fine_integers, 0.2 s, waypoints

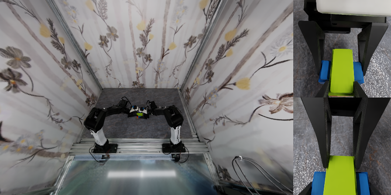R 311 3 55, -3 88 -48, 100 4 0, 63. L 310 43 76, -1 -83 -56, -100 -2 5, 30. Camera -127 -53 900, 63 -1 -78, -1 -100 1
31084,275,5500,-15341,-15901,-9060,6307,31044,4259,7601,16601,-15759,8331,3015

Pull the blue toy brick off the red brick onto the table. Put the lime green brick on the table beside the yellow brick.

30993,-141,4759,-15676,-15923,-8803,2168,31156,3874,9917,16091,-15887,8785,0
